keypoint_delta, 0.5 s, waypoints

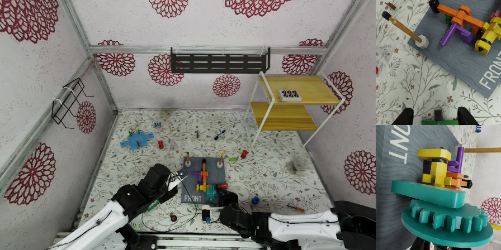R 129 754 257, -32 50 81, -12 -86 49, 32. L -73 694 285, 35 75 56, 51 35 -79, 43. Camera 833, -1 76 65, 100 1 0

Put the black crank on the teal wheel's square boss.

R490499496505471520515526489 L500500500498499504502502497
